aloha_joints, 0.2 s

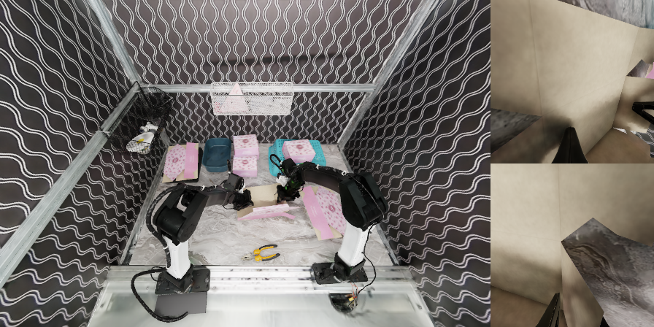R joints 22 111 74 -50 -16 15, 312 -127 31, -8 28 -96, 11 -95 -29, 23. L joints -31 111 57 -6 31 -47, 313 20 14, 10 -65 -75, 11 -75 66, 0. Camera -60 72 799, 63 -3 -78, -5 -100 0
[-0.543, 1.945, 0.990, -0.099, 0.534, -0.825, 0.00, 0.388, 1.944, 1.291, -0.878, -0.286, 0.270, 0.25]

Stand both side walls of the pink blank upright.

[-0.541, 1.938, 0.993, -0.143, 0.531, -0.815, 0.00, 0.509, 1.960, 1.416, -1.015, -0.064, 0.417, 0.18]
